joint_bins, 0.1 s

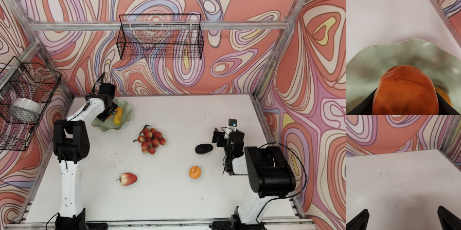R joints 1 99 26 54 4 3, 420 -313 88, 94 -6 -34, -8 -100 -3, 94. L joints -7 136 115 -43 -23 -59, 564 310 65, 42 35 -83, 81 -56 18, 67. Camera -114 -57 883, 63 0 -78, -1 -100 -1

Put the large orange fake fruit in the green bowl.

128 128 128 128 128 128 253 128 128 127 130 128 127 74
